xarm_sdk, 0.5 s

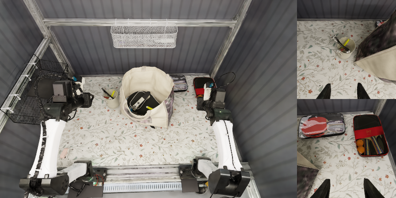R 322 -343 251, 75 -7 -65, -9 -100 0, 49. L 312 267 320, 72 -20 -66, -14 -98 14, 34. Camera -161 -16 970, 57 -3 -82, -3 -100 1
right.set_servo_cartesian([322.1, -342.9, 251.4, 179.9, -49.1, -4.9])
right.set_gripper_position(443)
left.set_servo_cartesian([312.3, 267.4, 320.4, 168.1, -47.3, 0.9])
left.set_gripper_position(309)

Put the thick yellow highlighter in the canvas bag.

right.set_servo_cartesian([322.2, -342.9, 251.4, 179.9, -49.1, -4.9])
right.set_gripper_position(449)
left.set_servo_cartesian([313.3, 266.5, 321.3, 168.3, -47.8, 0.5])
left.set_gripper_position(310)
